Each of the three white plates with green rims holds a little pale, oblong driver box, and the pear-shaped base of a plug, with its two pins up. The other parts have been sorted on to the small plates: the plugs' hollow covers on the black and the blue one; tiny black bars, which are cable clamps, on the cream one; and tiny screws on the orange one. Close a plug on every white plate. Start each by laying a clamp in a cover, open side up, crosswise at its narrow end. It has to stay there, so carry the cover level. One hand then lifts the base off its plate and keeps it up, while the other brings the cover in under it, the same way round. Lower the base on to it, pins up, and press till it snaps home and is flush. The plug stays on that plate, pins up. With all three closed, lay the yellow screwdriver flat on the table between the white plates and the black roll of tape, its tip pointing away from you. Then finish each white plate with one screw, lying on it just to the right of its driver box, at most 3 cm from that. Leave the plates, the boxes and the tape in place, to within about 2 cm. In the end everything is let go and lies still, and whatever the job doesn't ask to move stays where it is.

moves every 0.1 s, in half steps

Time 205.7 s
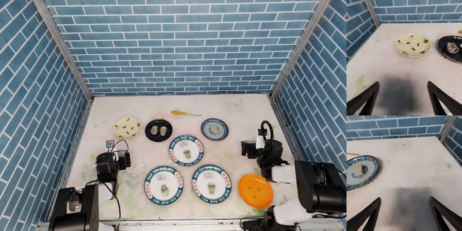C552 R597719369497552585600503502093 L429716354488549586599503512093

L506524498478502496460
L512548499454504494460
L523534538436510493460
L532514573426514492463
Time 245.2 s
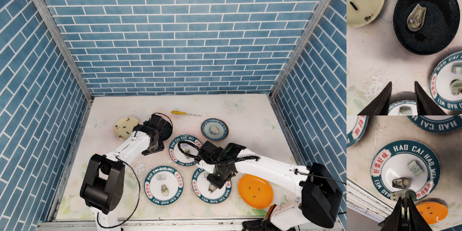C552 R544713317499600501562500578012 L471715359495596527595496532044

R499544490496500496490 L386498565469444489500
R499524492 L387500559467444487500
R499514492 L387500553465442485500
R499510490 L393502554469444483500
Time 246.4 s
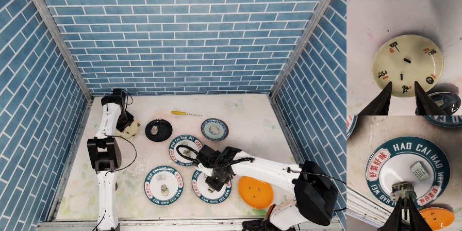C552 R543718316499600501562500578012 L434721391498599512563491577044

L509498487494496498500
L509494489
L509494491
L507494493
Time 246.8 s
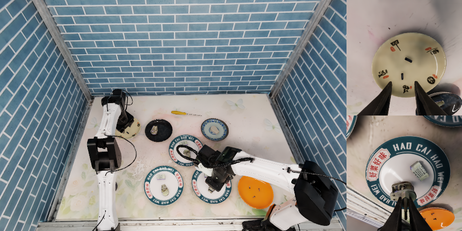C552 R543718316499600501562500578012 L434721390499599511562492578044

L506494494
L506496496
L506498498
hold
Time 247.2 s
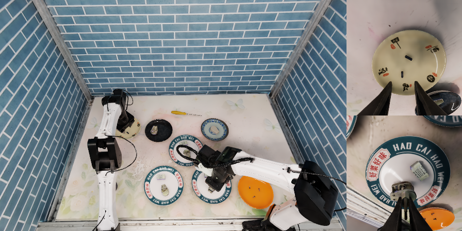C552 R543718316499600501562500578012 L435720390499599510561492579044

hold
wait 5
R502500498498504500490
R500504498498508500490
R500508498500512500490
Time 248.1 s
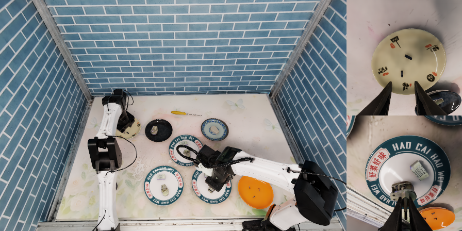C552 R544718316500600500563500578012 L435720389499599510561492579044

R500510498500516500490
R498510500500512500490
R494510504502508502490
R492510505
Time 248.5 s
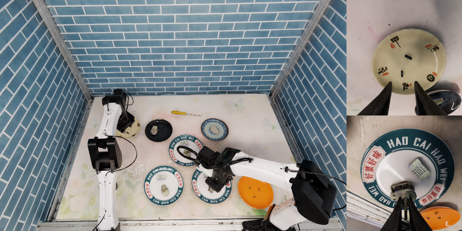C552 R545720316501600499568500574012 L435720389499599510561492579044

R494510504
R494512504
R494516504
R494522504
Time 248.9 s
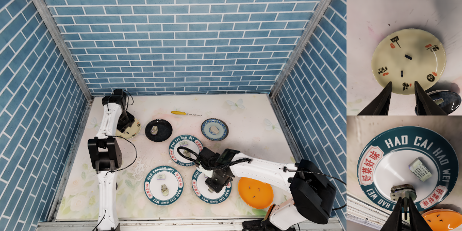C552 R545721316501600500568500573012 L435720389499599510561492579044

R492526503
R496530502
R496540502
R494544504
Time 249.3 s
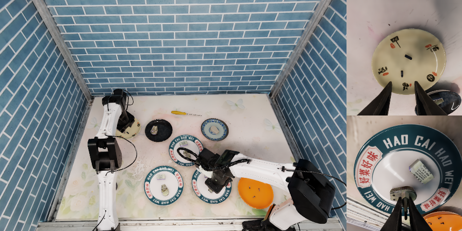C552 R544723316500600500568500573012 L435720389499599510561492579044

R496552502
R496558502
R494562504
R492562505
R492560505
R491560507
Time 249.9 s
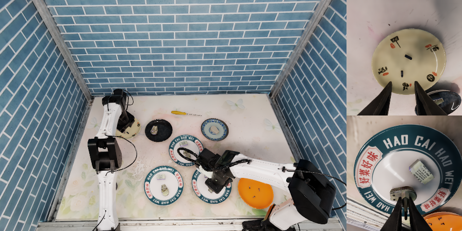C552 R544723316500600500568500573012 L435720389499599510561492579044

R491560507
R492560505
R491560507
R492560505
R492560505
R492562505
R494558506
R500500500
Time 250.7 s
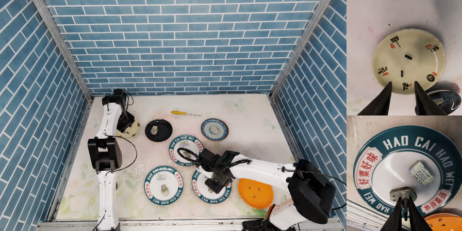C552 R544723316499600501568500573012 L435720389499599510561492579044

R500500500
R504506496
R504508496
R504506496
R504506496
R504504496
R502502498
R502500496
R502500498
R502500498
R502500498
R502500496
R502500496
R502500498
R504500498
R504500496
R502500496
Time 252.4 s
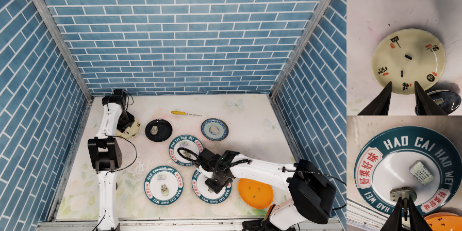C552 R544723316499600501568500573012 L435720389499599510561492579044

R502500498498500498517 L500504506502500500474
R504500498498500498517 L499508510506500500474
R502500498498500498514 L499516510506502500486
L500526504
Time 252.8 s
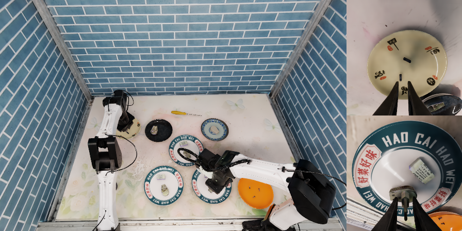C552 R545723315501600500568500573028 L435724390499599511561492579018

R502494498498500498500 L500518500
R506490494 L500510500504502500500
R509472493496500496500 L500498500
R509456493 L500494498504502500500
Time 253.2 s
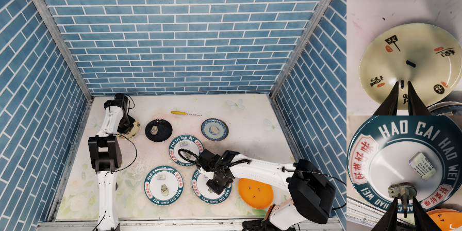C552 R547723314504600497568499573028 L435728390499599510561492579018

R502434498 L500496496
R496420504 L500498494500502500500
R487424511506500506500 L500498494
R483436513507500509500 L500498494
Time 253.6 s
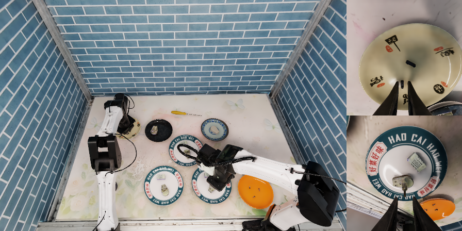C552 R545714315503600498568500573028 L435728390499599511561492579018

R489460507506500506500 L500498494
R494474504504500506500 L500498494
R496480504504500506500 L500498494
R494480506506500506500 L500498496
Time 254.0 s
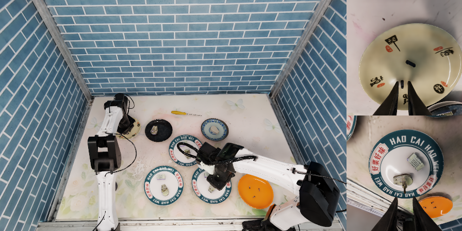C552 R545712315503600497568500573028 L435728390499599511562492578018

R494480506506500506500
R493480507506500506500
R492482505506500506500
R494488506
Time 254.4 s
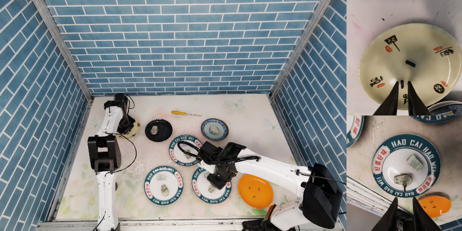C552 R545710315501600499568500573028 L435728390499599511562492578018

R496496504
hold
hold
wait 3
L500498498498500500483
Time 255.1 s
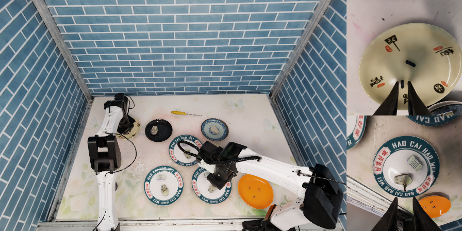C552 R545709315500600500568500573028 L435728389499599511562492578011

L500498498498500500483
hold
L500498506
L499498508
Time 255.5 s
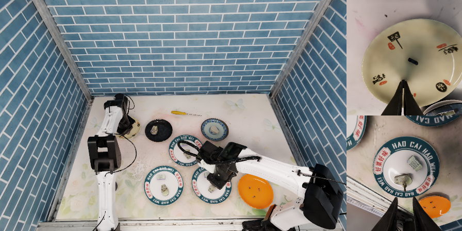C552 R545709316500600500568500573028 L436727388499600509562493578004

L499500508
L500496500500500500497
L501496490496500500497
L503480486494500500497
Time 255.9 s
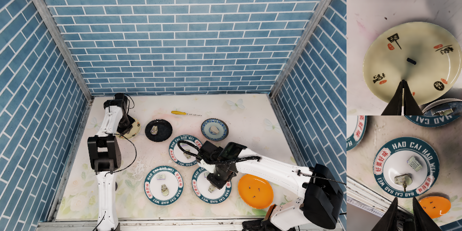C552 R544709316500600500568500573028 L436726388499600509562493578004

L505460490
L525444508506490494497
L547446518511480491497
L595474520511462483497
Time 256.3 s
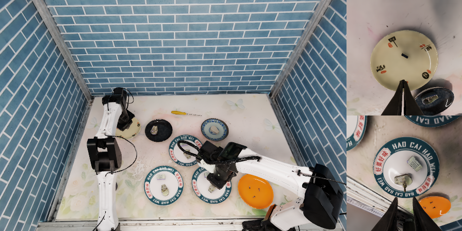C552 R544709316500600500568500573028 L438717391500599515558488580004

L634474531516446479497
L660486537518432475497
L663490545522424476497
L629506542520428478497
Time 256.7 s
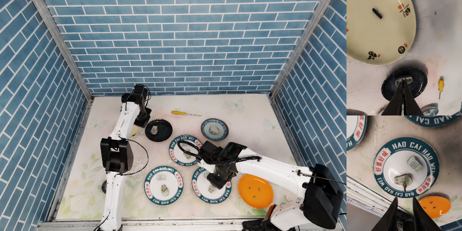C552 R544709316500600500568500573028 L464713395505597524536475590004

L591528535516436481497
L541554515503452490497
L502564500492466497497
L486550497492478501497
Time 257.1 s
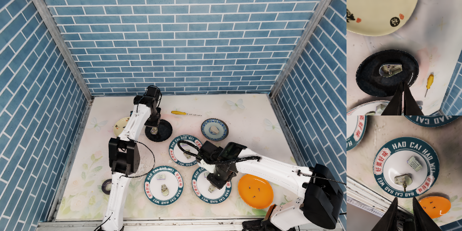C552 R544709316500600500568500573028 L475715396507596529517471594004

L486538499494486502497
L486538499494490502497
L488538497494492504497
L488536497494492504497
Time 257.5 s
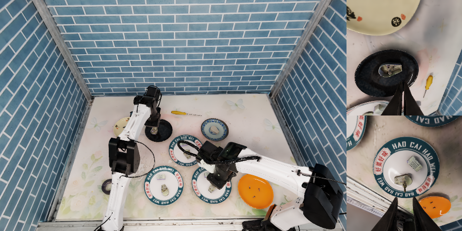C552 R544710316500600500568500573028 L475715397507596529514471594004

L486536499494492504497
L488532499496494504497
L490530499496496502497
L492522497
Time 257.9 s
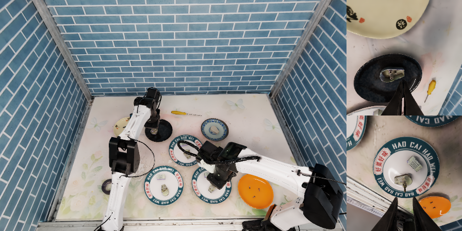C552 R544710316500600500568500573028 L473719396505596527512473595004

L498510502
hold
hold
L502496500
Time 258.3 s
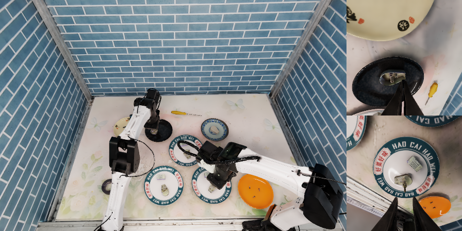C552 R544710316500600500568500573028 L473720396504596526512473596004

L502494500
L502494500
L502494500
L502496500
L502496500
L502494500
L502496500
L502496500
L502496500
L502496500
L502496500
L502496500
L502498502
L502500504502502500497
L500506504
L500514502
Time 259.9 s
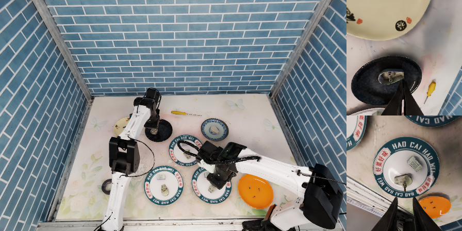C552 R544710316500600500568500573028 L473719397505596528512472595004

L498518500
L498522496
L498520494
L498508496500502502497
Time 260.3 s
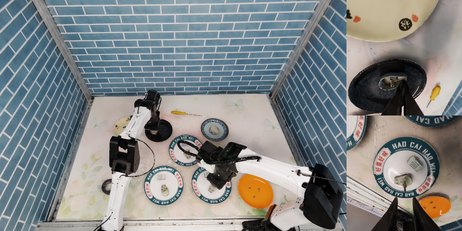C552 R544710316500600500568500573028 L473723396504596526512474596004

hold
L500496500
hold
L498496500
L498496500
L498496498
L498496498
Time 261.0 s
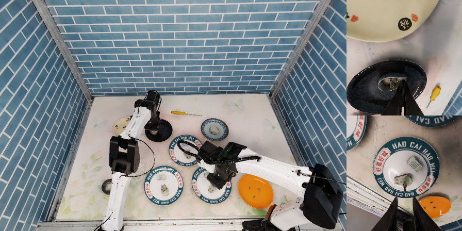C552 R544710316500600500568500573028 L473724396504597526512474596004

L498494498
L500486504
L500482504
L500482504
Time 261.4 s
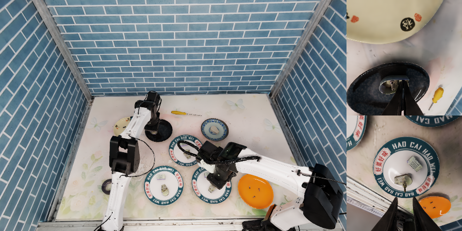C552 R544710316500600500568500573028 L473725396504597526513474596004

L500484504
L502488502
L502494502
hold
